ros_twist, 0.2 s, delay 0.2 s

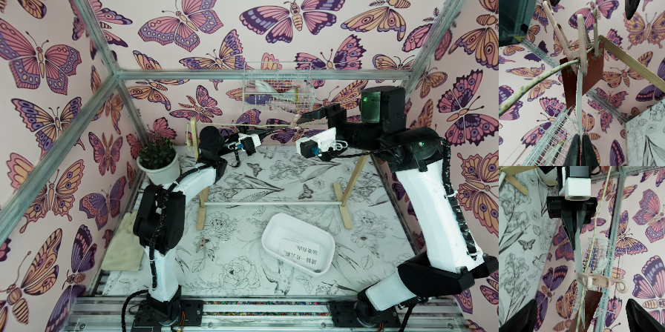R 345 -97 465, 64 63 -44, 40 21 89, 79. L 436 -5 385, 18 -95 25, -53 -31 -79, 1. Camera -117 57 865, 65 0 -76, 1 -100 0

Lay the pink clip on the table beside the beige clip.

right_twist: {linear: {x: 0.000, y: 0.000, z: 0.000}, angular: {x: 0.00, y: 0.00, z: 0.00}}
right_gripper: {position: 0.080}
left_twist: {linear: {x: -0.001, y: -0.002, z: -0.001}, angular: {x: 0.00, y: 0.00, z: 0.00}}
left_gripper: {position: 0.000}
